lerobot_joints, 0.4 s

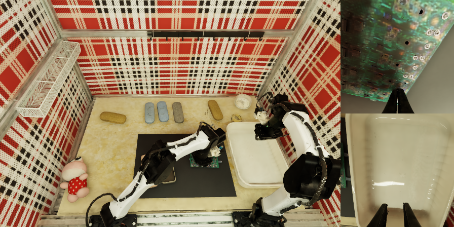R joints -12 92 86 -74 -2 -17, 314 -361 174, 16 2 -99, 9 -100 0, 20. L joints -56 141 124 -75 -1 16, 260 -84 30, -2 4 -100, -96 -29 1, 3. Camera -128 80 895, 64 -3 -77, -2 -100 1
{"right_j1.pos": -12.5, "right_j2.pos": 92.4, "right_j3.pos": 85.5, "right_j4.pos": -74.4, "right_j5.pos": -2.5, "right_j6.pos": -17.5, "right_grip.pos": 21, "left_j1.pos": -56.5, "left_j2.pos": 141.0, "left_j3.pos": 123.9, "left_j4.pos": -75.2, "left_j5.pos": -1.3, "left_j6.pos": 16.1, "left_grip.pos": 4}

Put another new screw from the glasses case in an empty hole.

{"right_j1.pos": -12.5, "right_j2.pos": 92.4, "right_j3.pos": 85.5, "right_j4.pos": -74.4, "right_j5.pos": -2.5, "right_j6.pos": -17.5, "right_grip.pos": 22, "left_j1.pos": -56.4, "left_j2.pos": 141.1, "left_j3.pos": 123.3, "left_j4.pos": -74.3, "left_j5.pos": -1.4, "left_j6.pos": 18.0, "left_grip.pos": 0}
